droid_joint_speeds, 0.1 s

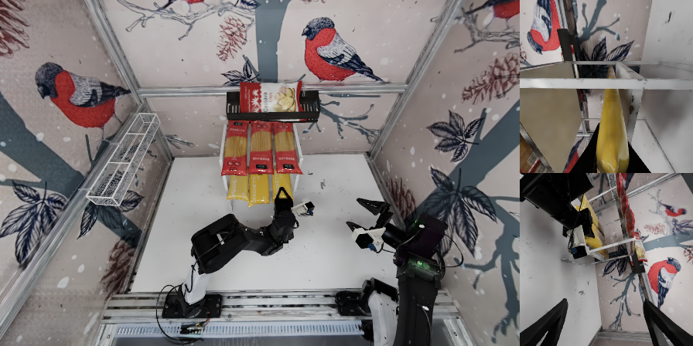R joints -28 31 35 -28 -66 -93, 216 -245 285, 75 64 -18, 35 -15 92, 94. L joints -58 116 56 62 -57 92, 368 -25 192, 100 -1 1, 1 0 -100, 18. Camera -118 58 900, 64 0 -77, -1 -100 -1

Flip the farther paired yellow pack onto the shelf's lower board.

[0.00, 0.00, 0.00, 0.00, 0.01, 0.00, 0.00, 0.00, 0.01, -0.02, 0.07, 0.00, 0.03, 1.00]
